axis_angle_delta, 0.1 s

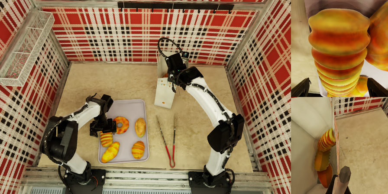R 451 -156 261, 67 -19 -72, -28 -96 0, 2. L 211 229 47, -19 -2 -98, 19 -98 -2, 87. Camera -125 15 970, 53 0 -85, 2 -100 1

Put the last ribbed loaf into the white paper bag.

right position: 0.0 0.0 0.0; gripper: 0.0
left position: 0.4 0.2 -1.3; rotation: -0.37 -0.87 -0.31 1.2; gripper: 8.8
